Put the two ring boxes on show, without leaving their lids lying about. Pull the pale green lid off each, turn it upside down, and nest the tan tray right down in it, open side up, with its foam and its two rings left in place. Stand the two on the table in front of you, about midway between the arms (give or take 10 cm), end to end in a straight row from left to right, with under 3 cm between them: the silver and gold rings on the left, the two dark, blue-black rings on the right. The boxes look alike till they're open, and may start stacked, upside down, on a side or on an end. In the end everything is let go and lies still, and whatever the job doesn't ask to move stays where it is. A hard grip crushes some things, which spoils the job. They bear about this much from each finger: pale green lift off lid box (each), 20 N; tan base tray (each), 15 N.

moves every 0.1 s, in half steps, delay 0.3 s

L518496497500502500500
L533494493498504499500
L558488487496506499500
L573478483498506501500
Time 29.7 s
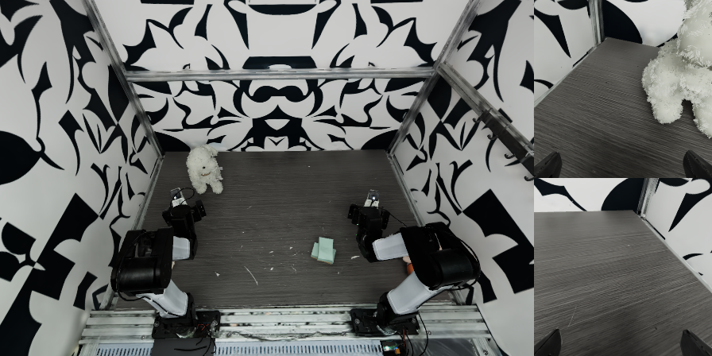C551 R597702376540535584591484463091 L415701378469535588594497535091

L576474480498506501500
L573480475496504501500
L568488471494502500500
L568488471494500500500
L546490477
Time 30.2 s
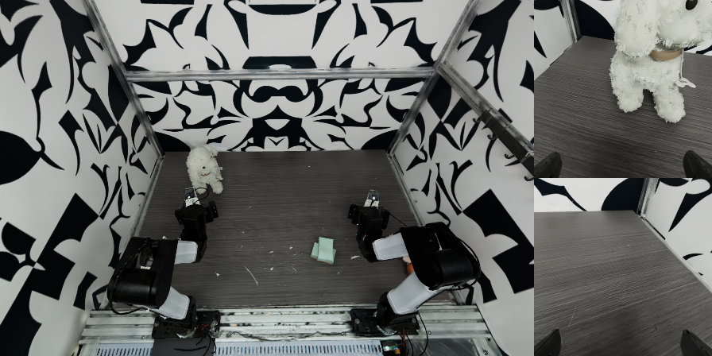C551 R597703376540535584591484463091 L430699376477536590597497526091

L544488477496496501500
L550482477498498499500
L565474477500500500500
L554472484
L550474483502496499500
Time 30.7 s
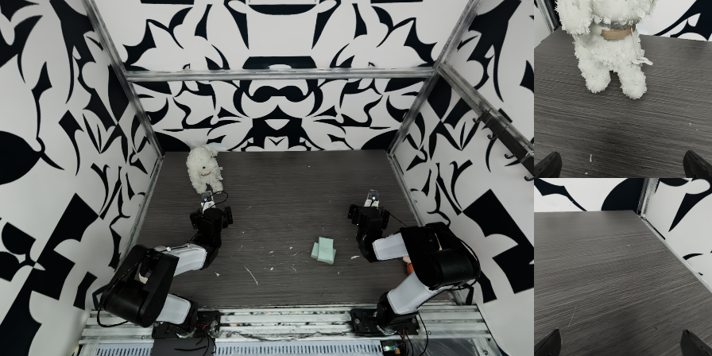C551 R597703376540535584591484463091 L445699371483542589598500519091

L552478477500496500500
L563478474500500500500
L552476479
L547478480501496498500
L552482477501496498500
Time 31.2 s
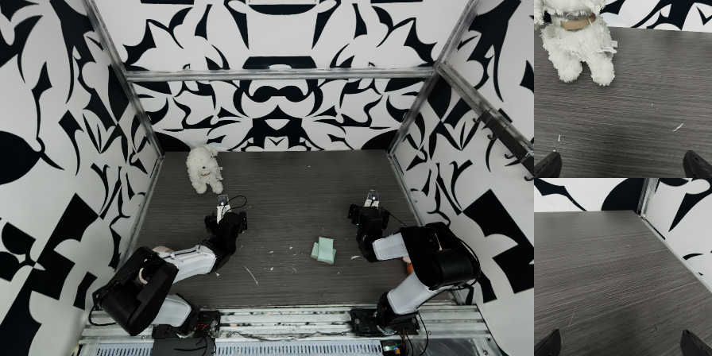C551 R597703376540535584591484463091 L460698365488544589599501513091

L566484471498500499500
L550490477
L546494476498496501500
L551496475497498503500
L564494470498500501500
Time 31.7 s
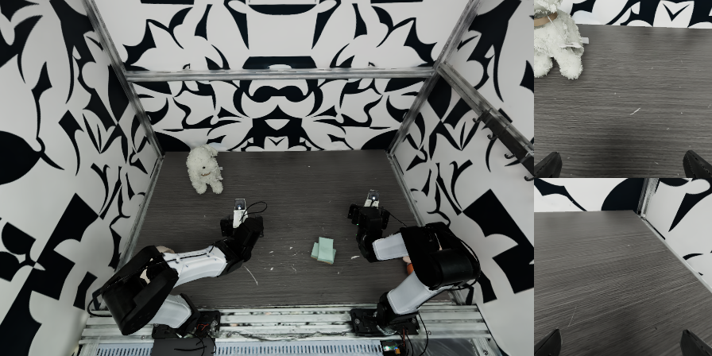C551 R597703376540535584591484463091 L475696360495545589600500506091

L550492477
L546492476499498502500
L551494473499498504500
L565494466499500504500
L553492475
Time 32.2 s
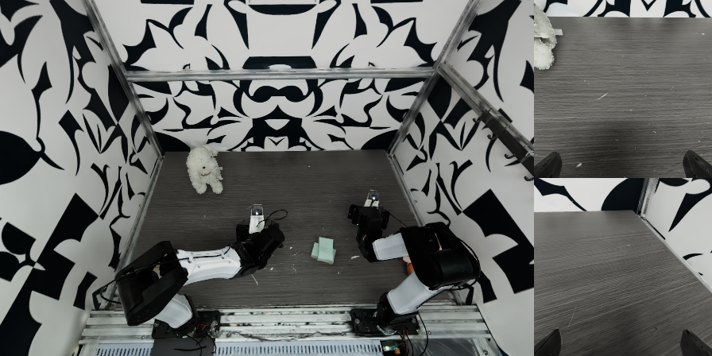C551 R597703376540535584591484463091 L488696354500548588600500501091

L546494476499498502500
L547496472499498504500
L561496467499502504500
L552496471
L547498472501500504500
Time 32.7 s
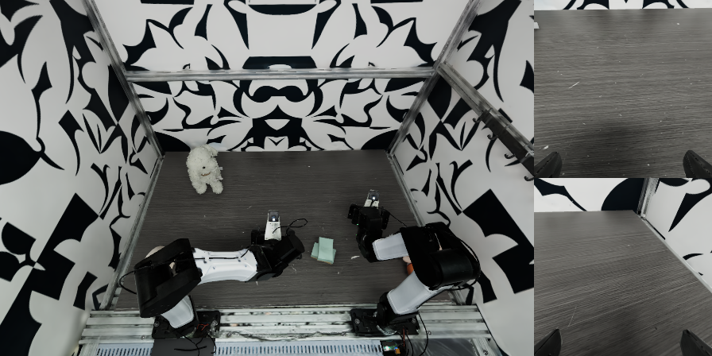C551 R597703376540535584591484463091 L502697348504550586600500496091

L550498470501500504500
L564498466501502504500
L549496472
L545500471501500504500
L545504467500500506500
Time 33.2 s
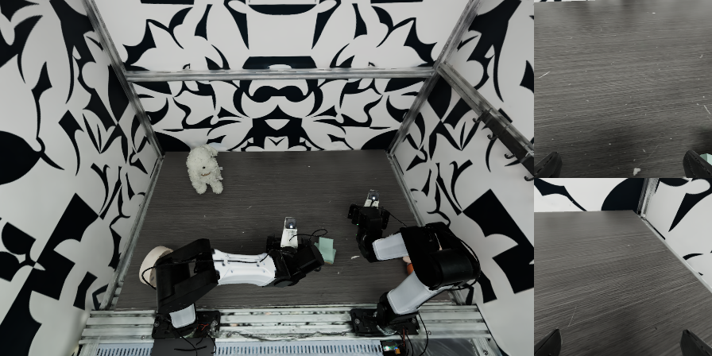C551 R597703376540535584591484463091 L516698341509553584599499490091

L557506460500502506500
L545504465
L540504468503500505500
L535504472503498505500
L539502473503500505500
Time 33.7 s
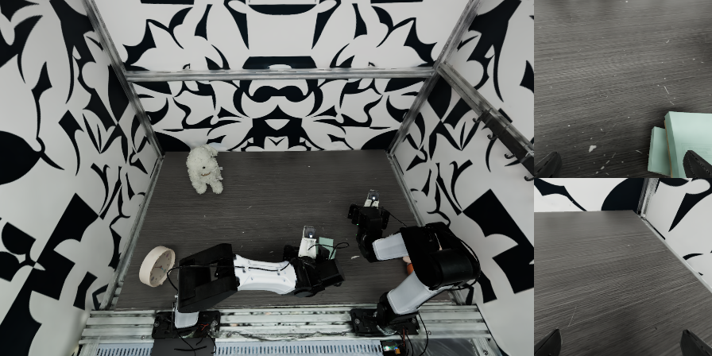C551 R597703376540535584591484463091 L530700333514555582599499484091

L534502474
L524500480503500505500
L511498491505498505500
L508498494505498505500
L508498494505498505500
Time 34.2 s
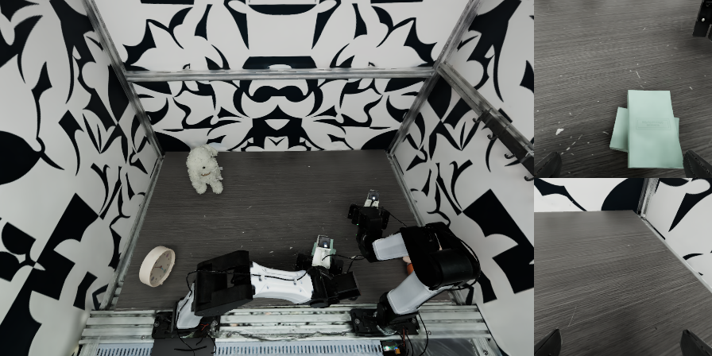C551 R597703376540535584591484463091 L539702326516557581598498481091

L513498491505498505500
L511498491505498505500
L511498491505498505500
L508498492505500505500
L505498495505500505500
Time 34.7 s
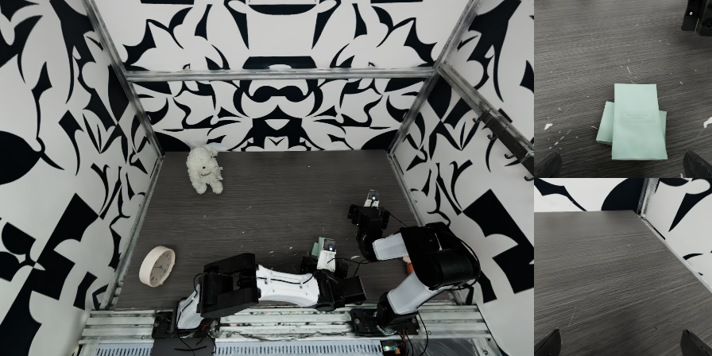C551 R597703376540535584591484463091 L542702324517557580598498480091

L501498498505498505500
L500496500505498505500
L500496500505498505500
L498496501505498505500
L498496501505498504500
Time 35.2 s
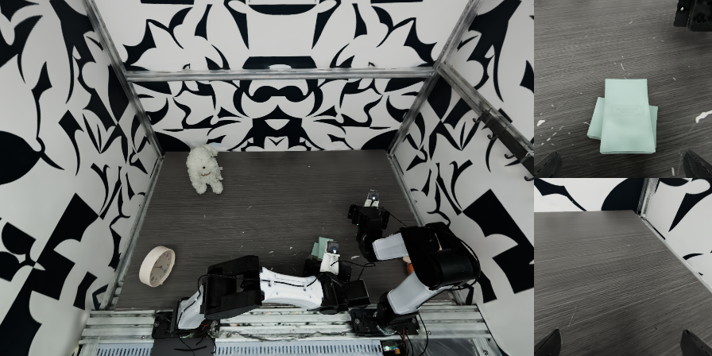C551 R597703376540535584591484463091 L544703322518557580598499480091

L496496501505498504500
L495496503
L497496503
L499496502
hold
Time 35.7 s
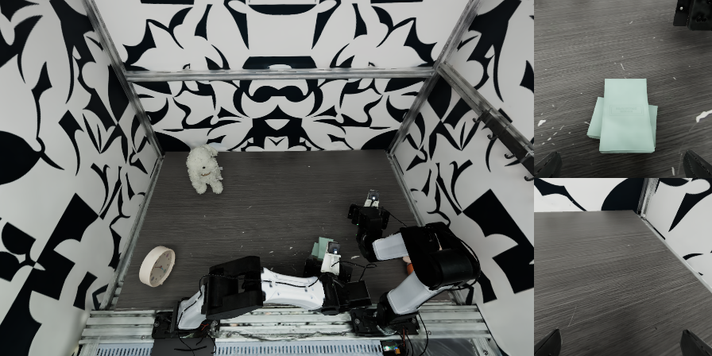C551 R597703376540535584591484463091 L544703322517557581598500480091

hold
hold
hold
L504508501498500499495
L507512504498500499495
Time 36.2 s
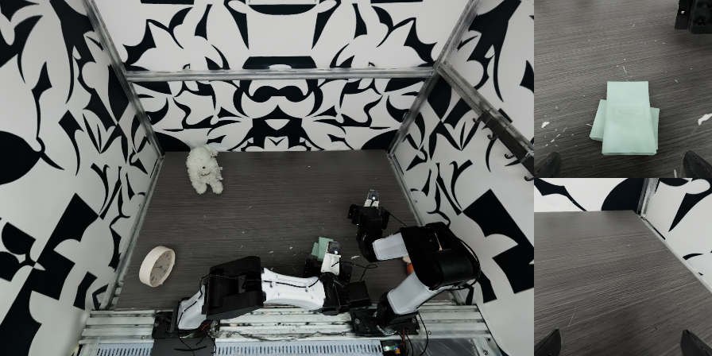C551 R597703376540535584591484463091 L544702322516556581598501481091

L510524515498500499495
L512530522498500499495
L513524520499502498495
L512520524499502498495
L510516524499502498495
L508520523499502498495
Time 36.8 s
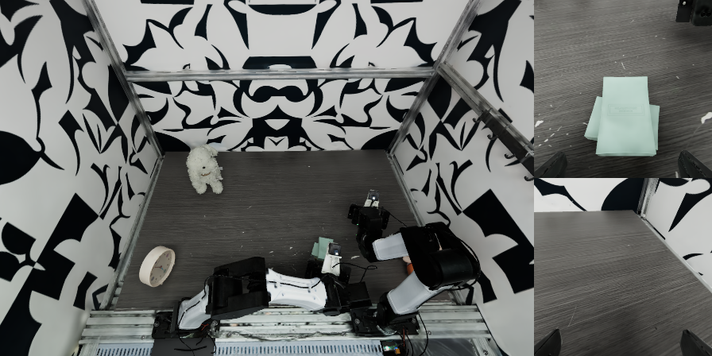C551 R597703376540535584591484463091 L545706323515556582598502481082

L507524521498504499495
L504522516498504501495
L502522515496504501495
L500524515495504503495
L500528516495504503495
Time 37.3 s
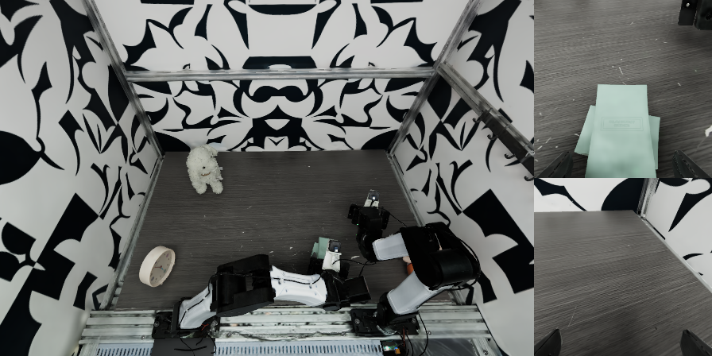C551 R597703376540535584591484463091 L547707326515555582598500481074

L499528512495504503495
L498524508495504503495
L497522503495504505495
L496520501495504505495
L496520501495504505495
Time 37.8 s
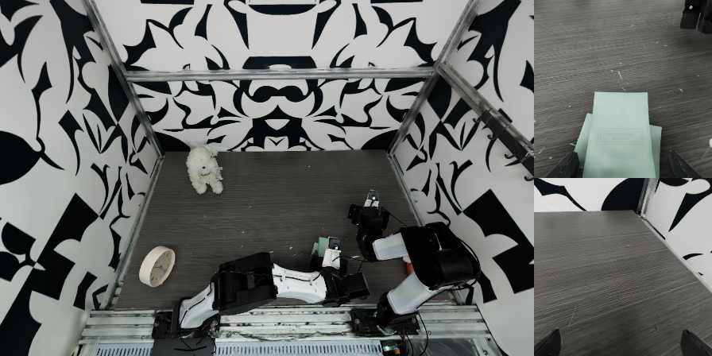C551 R597703376540535584591484463091 L548709329516554583598500482064

L496518501493504502495
L498516501495504503495
L498512501496502501495
L502504501498502499495
L502500499498502499495
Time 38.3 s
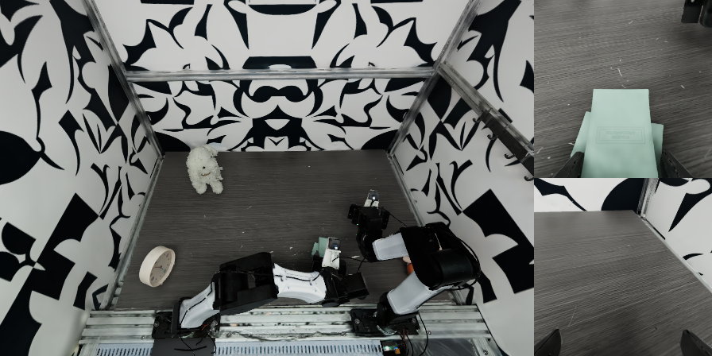C551 R597703376540535584591484463091 L547710329516555582598501481055

L500500500
hold
hold
R494498500501494498495 L498490499500500500508
R487496501501488496495 L498480499
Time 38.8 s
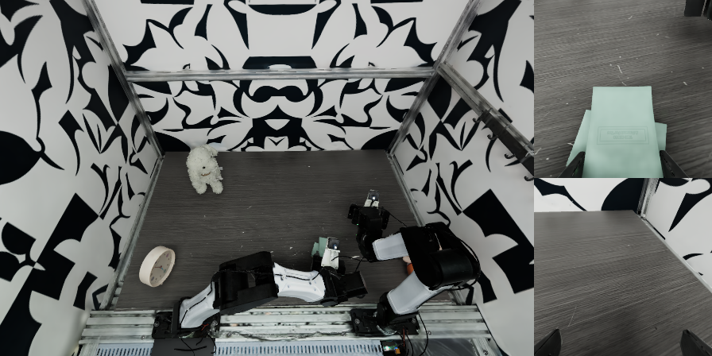C551 R597703376540535584591484463091 L547711330516556581598501480050

R473490501502476492500 L493464504495502495500
R460482501503464488500 L487446509493504488500
R449472504506454485500 L479442515489508480500
R442462509509446484500 L478438521487508471500
R439454510513444483500 L485436523487510463500
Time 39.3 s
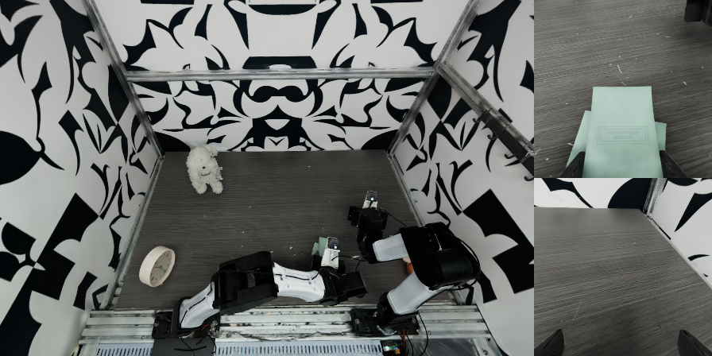C551 R595704376536536586593481469086 L547711330517557580598501479050

R437454509515442483500 L492438523487512459500
R436456507516442480500 L496438522487514457500
R436456507519442478500 L498438522486516454500
R434454504523444477500 L502436523486516454500
R435454503525444478500 L502436521486516453500
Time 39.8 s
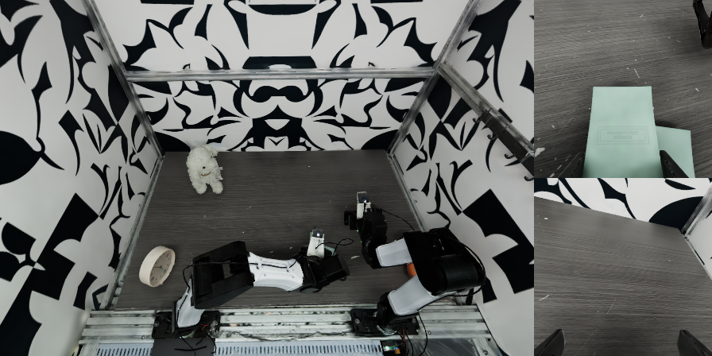C551 R586701376511534593596473498086 L538707334526563573596487476050

R435458501527444476500 L503434519488516453500
R437462501525444476500 L501436517488518453500
R438468499526444474500 L501434519488518453500
R436464499530446475500 L503432519488518453500
R435460501534446476500 L503430519488518453500
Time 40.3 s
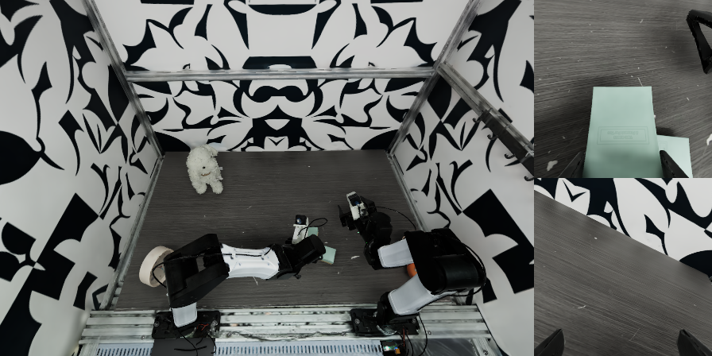C551 R575696378484526595588461526086 L532704339543565562590465474050

R437456503538448475500 L503428519489518451500
R441452504540450476500 L500428516489518451500
R441454502540450476500 L500428516489518451500
R442456500540450476500 L500426516489518451500
R443460496540450476500 L500426516489518451500
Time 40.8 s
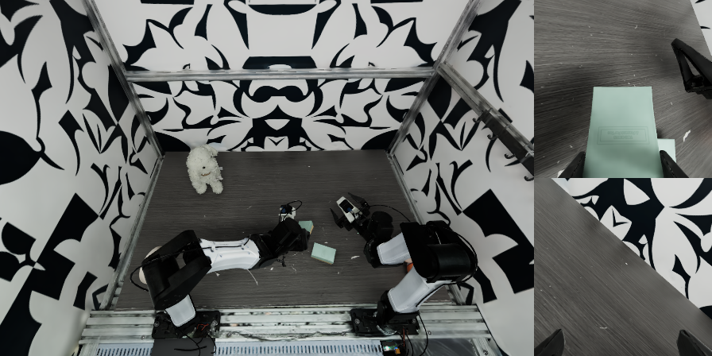C551 R564694377458518589571445545086 L526701345559562551580445475050

R443464495541452478500 L498424514489518451500
R446468493543454479500 L496424513491518452500
R448472494543456479500 L496422513491520450500
R446470493545456479500 L496420513491520450500
R446468491545456479500 L494420513491520450500
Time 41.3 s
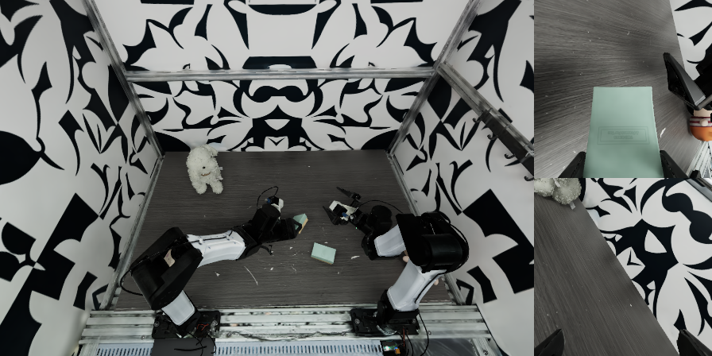C551 R555689377437509577551429549086 L520698349572555542567429479050

R446472491545456479500 L494424513491520452500
R444476486543456481500 L492432512490520454500
R442482486543456481500 L490440512490522456500
R444484484544458483500 L489446511489522457500
R446486487544458483500 L487444509489522457500
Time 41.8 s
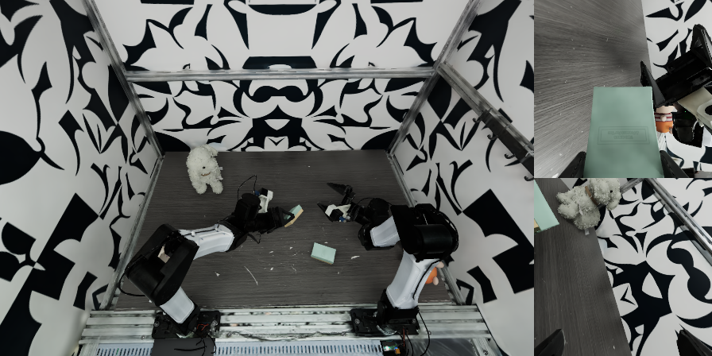C551 R545684378419499559528412538086 L514691355587539531545412485050

R447486487544458485500 L487442509489522459500
R449486488544460485500 L487440509490520460500
R450490484539464486500 L490442507493520465500
R455496481532468488500 L495444505498516468500
R460502480525474491500 L497446503501514473500
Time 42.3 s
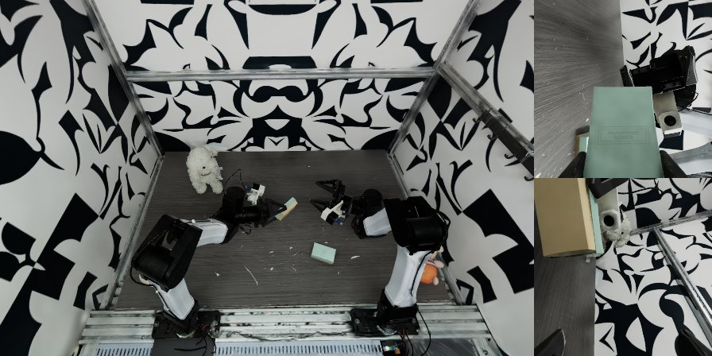C551 R536680376407495535512402517086 L509687360595522521524403494050

R472508488514482494500 L501450502506512479500
R478510490505488495500 L501454502507510483500
R480510490501492496500 L503458503508508488500
R479508492501494496500 L503460505507506490500
R477506492501494496500 L502464507509506490500
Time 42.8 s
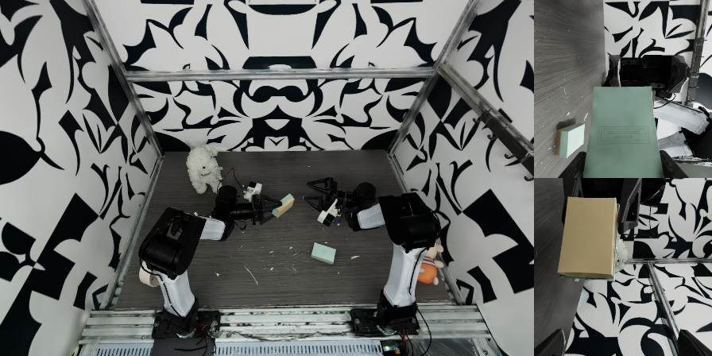C551 R529677373402495518505400498086 L507685361598510515510401501050

R478504490501494498500 L502466509509504490500
R481500493 L502466509509504490500
R487498494 L504464507508504492500
R492498498 L504464507510504493500
R494498500 L504466507510502493500
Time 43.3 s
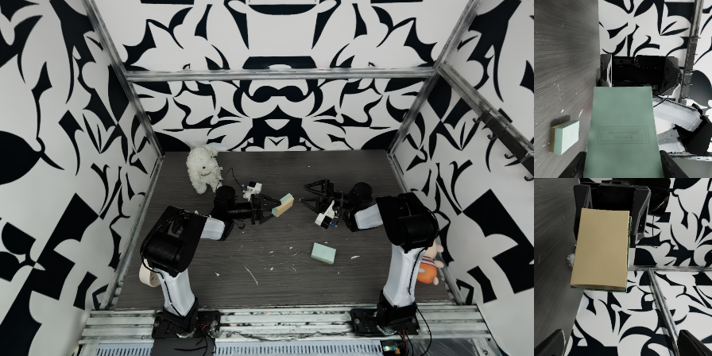C551 R526679371401496515504400496086 L506684361599507513507400502050

R494498500 L504468507510502493500
R494498500 L504474507510502494500
R496498501 L503484505505500497500
R498498501 L501494502
R499496502
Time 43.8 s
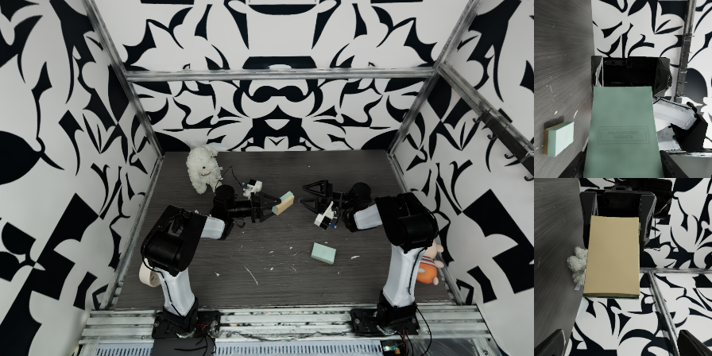C551 R525679371401496514504400496086 L506681362599504512504400500050

R499496502
R499496502
R499496502
hold
hold
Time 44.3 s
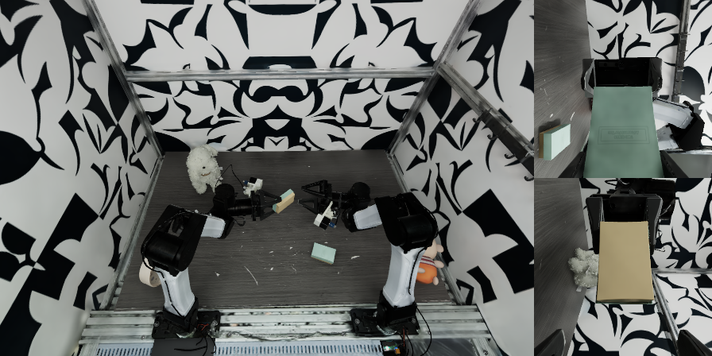C551 R524679371401496513503400497086 L507679362599503512503400498050

hold
R490498497502498501495
R482498497502496501495
R465498492500494500495
R459500491500494500495
R465504492498496499495
R472506494498498499495
R478506496498502499495
R478506496498502499495
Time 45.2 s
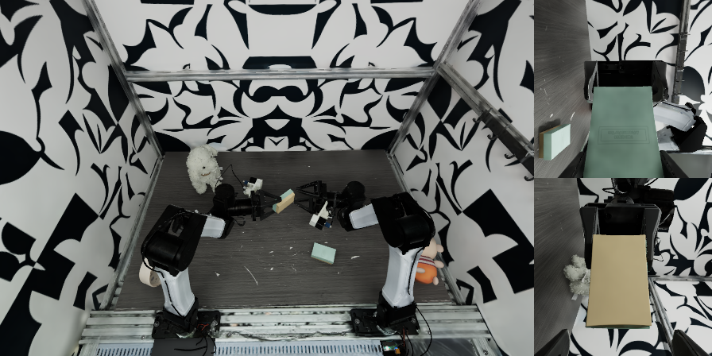C551 R519678369401496509504400496078 L507679362599503512503400498050

R480504497498502499495
R486504498498502499495
R490502499498502499495
R488500497500502500495
R485500494500502500495
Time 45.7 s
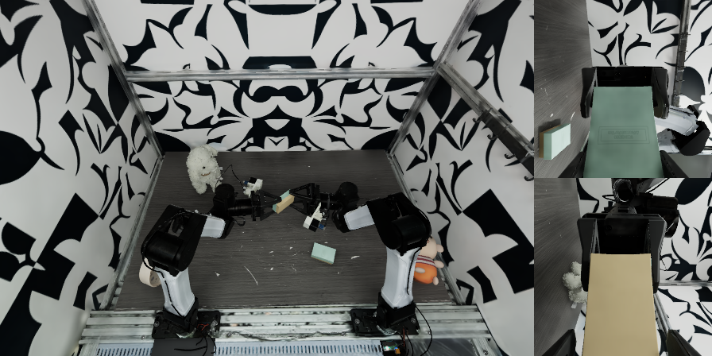C551 R514678367400496508504400496069 L507679362599503512503400498050

R487498494500502500495
R494498498500502500495
R500498500500502500495
R502496501500502500495
R502496499502500501495
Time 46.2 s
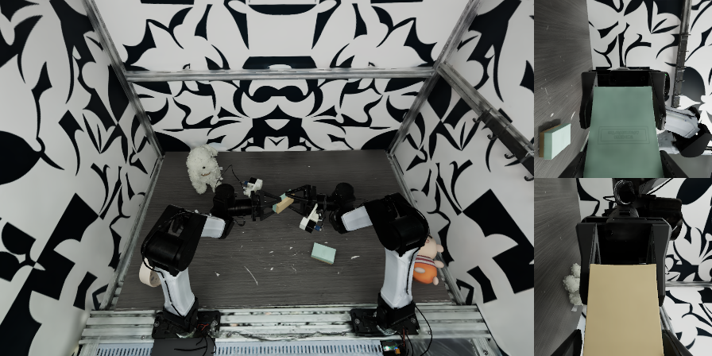C551 R511679367400496508503400497060 L506680362599503512503400499050

R502496499502500501495
R502496499502500501495
R502496499
R502496499
R502496499
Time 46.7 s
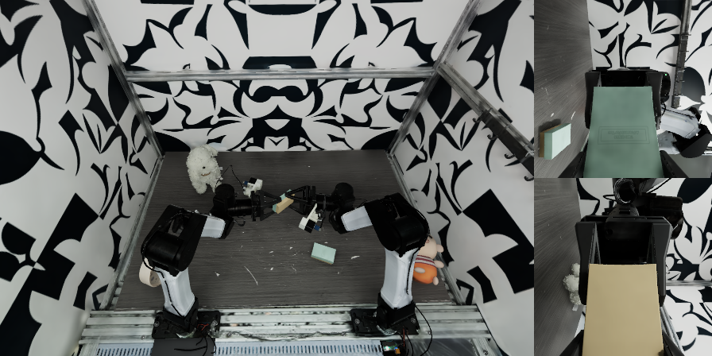C551 R510679367400497509503400497051 L506680362599503512503400499050

R502496499
R502498499
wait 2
L500500500500500500532
L500500500500502500532
L500500500500502500518
R501504498
R500506500
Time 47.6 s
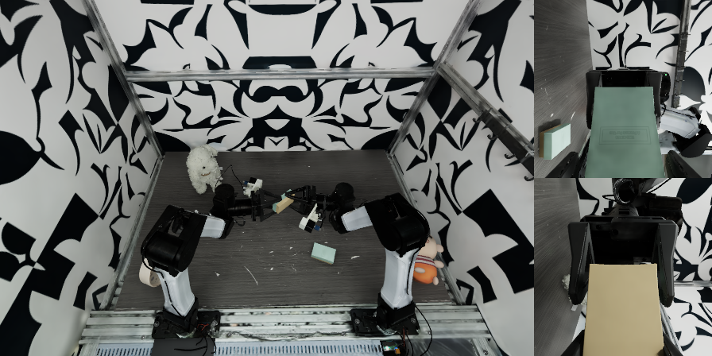C551 R511678367400496509503400497050 L506679362599503512503400498064

R500506500
R500504500498506499500 L498500499500494500500
R500504500498510499500 L499500498501488498500
R502504501498522499500 L496500493503476497500
R503498505500530500500 L494494492504466495500
R500496506500536500500 L493486494506460493500
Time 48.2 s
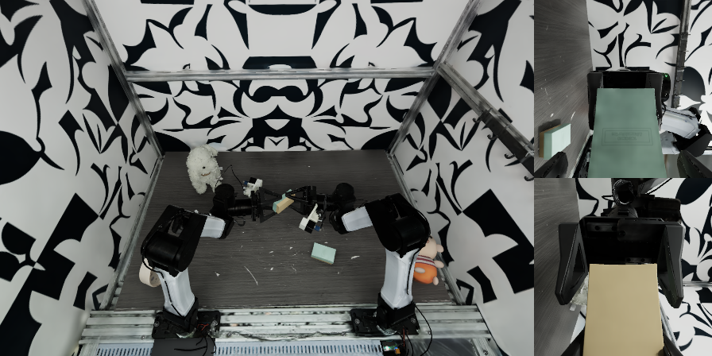C551 R511678366401496509504400496050 L506680362599503512504400499082

R499498510500540500500 L490480499508456492500
R503500513501542498500 L484480504507454491500
R504502516499544498500 L481482507507452490500
R506502516499544498500 L479482509505452489500
R505502518501546498500 L476482510505452489500
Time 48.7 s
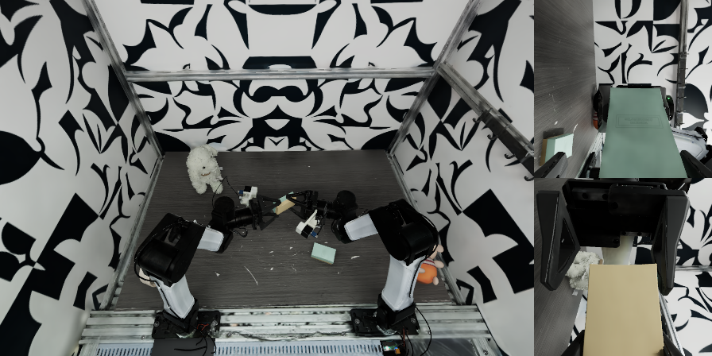C551 R511678364403496525503400496050 L505682358595504531504400499082

R505504518501534498500 L480480511505464491500
R507504519501530498500 L482478514505468491500
R508502517500526500500 L482480512505472491500
R506502510500520500500 L486486506502480492500
R502500507500512500500 L491486504502486492500
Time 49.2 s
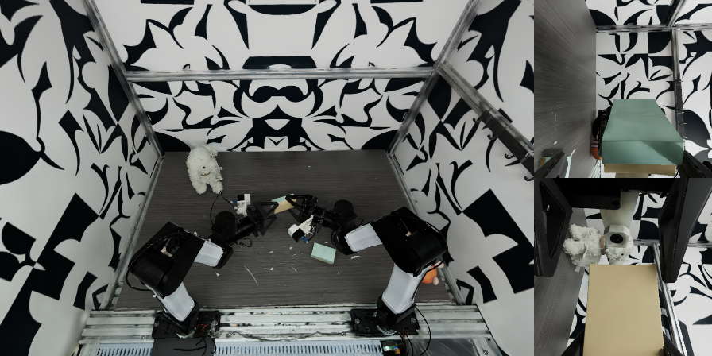C551 R511678364411498545500400495050 L503682357585502552503400498082

R502496509502508501500 L493484504504492493500
R500496506 L496484501504496493500
R501496504 L498488499502498494500
R499496502 L498490499502498494500
R498496499 L499492498
